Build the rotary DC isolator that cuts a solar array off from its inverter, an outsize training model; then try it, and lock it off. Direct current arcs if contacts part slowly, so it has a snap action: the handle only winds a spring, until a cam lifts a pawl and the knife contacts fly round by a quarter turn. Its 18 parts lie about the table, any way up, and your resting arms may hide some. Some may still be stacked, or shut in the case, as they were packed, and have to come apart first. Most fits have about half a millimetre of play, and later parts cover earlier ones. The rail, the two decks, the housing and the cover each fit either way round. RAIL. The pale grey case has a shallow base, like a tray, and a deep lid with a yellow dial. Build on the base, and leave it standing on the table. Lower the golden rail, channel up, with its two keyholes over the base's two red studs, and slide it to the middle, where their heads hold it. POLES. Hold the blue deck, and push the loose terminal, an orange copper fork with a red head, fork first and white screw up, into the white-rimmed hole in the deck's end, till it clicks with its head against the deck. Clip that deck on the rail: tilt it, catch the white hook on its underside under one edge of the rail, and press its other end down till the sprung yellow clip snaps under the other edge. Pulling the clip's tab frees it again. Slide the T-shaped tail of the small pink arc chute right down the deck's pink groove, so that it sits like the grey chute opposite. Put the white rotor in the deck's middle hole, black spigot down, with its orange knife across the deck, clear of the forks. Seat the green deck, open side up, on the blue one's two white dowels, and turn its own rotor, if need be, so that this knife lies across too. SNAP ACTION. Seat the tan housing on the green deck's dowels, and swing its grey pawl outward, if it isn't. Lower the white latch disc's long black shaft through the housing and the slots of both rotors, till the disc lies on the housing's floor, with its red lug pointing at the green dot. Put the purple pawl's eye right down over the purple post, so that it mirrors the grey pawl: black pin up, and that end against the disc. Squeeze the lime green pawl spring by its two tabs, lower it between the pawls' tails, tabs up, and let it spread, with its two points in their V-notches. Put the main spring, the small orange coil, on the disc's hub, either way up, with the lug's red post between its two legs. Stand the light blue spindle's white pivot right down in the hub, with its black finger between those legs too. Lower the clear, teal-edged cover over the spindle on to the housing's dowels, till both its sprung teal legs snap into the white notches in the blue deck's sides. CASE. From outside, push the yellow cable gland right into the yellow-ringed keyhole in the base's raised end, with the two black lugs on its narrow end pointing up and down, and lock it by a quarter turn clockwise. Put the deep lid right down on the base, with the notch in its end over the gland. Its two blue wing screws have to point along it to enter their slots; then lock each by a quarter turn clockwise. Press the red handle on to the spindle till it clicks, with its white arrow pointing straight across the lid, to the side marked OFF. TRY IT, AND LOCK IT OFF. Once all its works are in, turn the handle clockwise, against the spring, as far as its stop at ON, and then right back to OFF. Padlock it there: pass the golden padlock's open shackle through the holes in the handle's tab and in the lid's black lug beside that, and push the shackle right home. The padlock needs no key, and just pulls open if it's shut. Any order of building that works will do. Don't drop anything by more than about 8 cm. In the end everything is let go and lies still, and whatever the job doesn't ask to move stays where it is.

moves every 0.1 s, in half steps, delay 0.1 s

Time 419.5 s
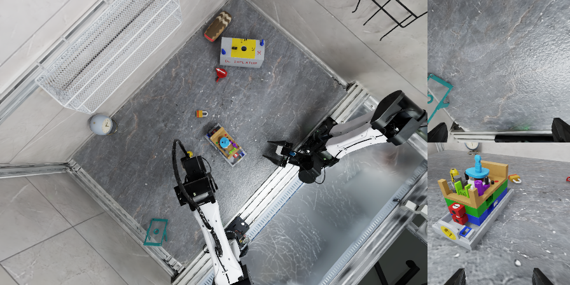C585 R556715262411532533534500594060 L479695221475595481589531534095

L399526381447542476500
L401538381447540467500
L406546383446538460500
L410548390453536456500
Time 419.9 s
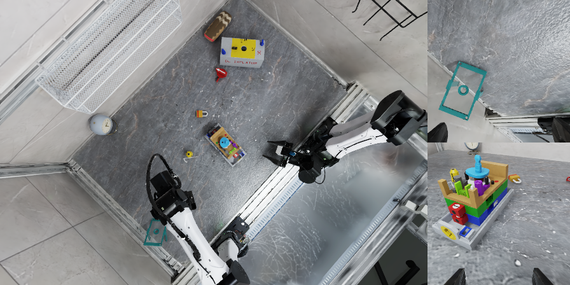C585 R556715262411532533534500594060 L461698203479591464595528516095

L411544400460532455500
L420536419470528460500
L433532432475524465500
L455526449481522471500
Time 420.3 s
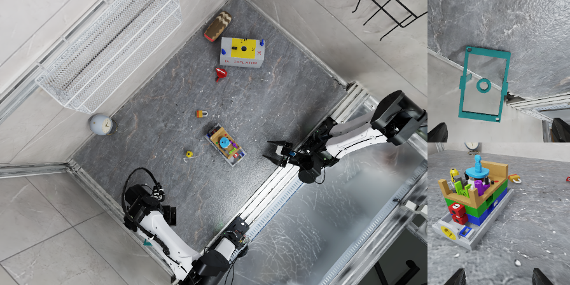C585 R556715262411532533534500594060 L446704188492586449599511504095

L469522461485516476500
L484516474491512481500
L495514483492508486500
L503512486495506489500
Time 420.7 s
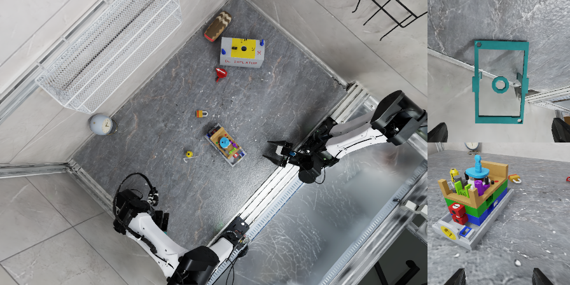C585 R556715262411532533534500594060 L440706184495583445600504497095

L506512489496502490500
L506512489496502490500
L506512489496500490500
L506512492496500493500
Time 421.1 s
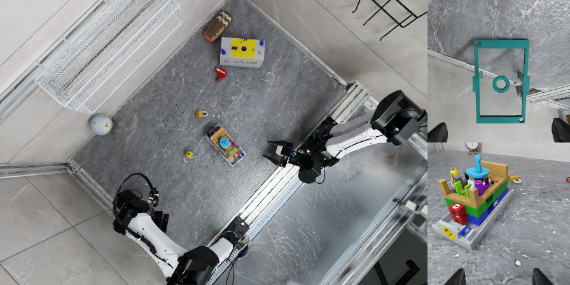C585 R556715262411532533534500594060 L440706183495583444600502495095

L506508492496500493500
L506504494
L507502496
L507500496
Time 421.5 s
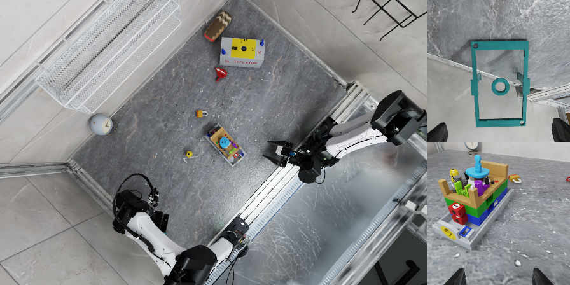C585 R556715262411532533534500594060 L440707183497582443600500495095

L506500497
L506500497
hold
hold
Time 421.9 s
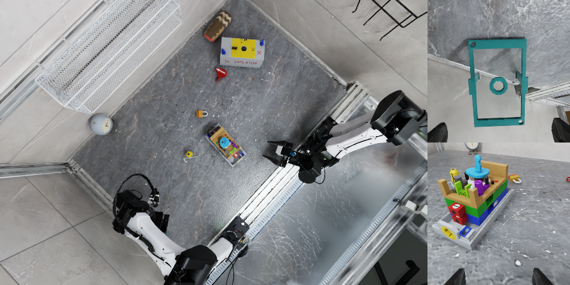C585 R556715262411532533534500594060 L440707182498582443600499495095

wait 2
L496520490501502501500
L492540480
L491534484503502506500
L482532487505502509500
